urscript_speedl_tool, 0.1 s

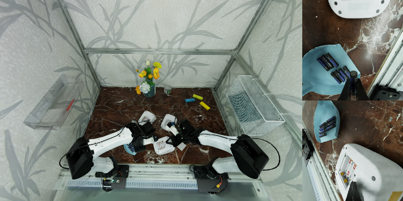R 110 830 300, -71 70 0, 59 61 53, 0. L -70 803 262, 4 100 3, 26 2 -97, 9. Camera 892, 0 78 62, 100 0 0

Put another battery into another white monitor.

speedl(in_tool([0.000, 0.000, 0.000, -0.02, 0.03, -0.01]), a=5) # right
rq_move(255) # right
speedl(in_tool([0.093, -0.030, 0.020, 0.11, 0.21, 1.38]), a=5) # left
rq_move(240) # left
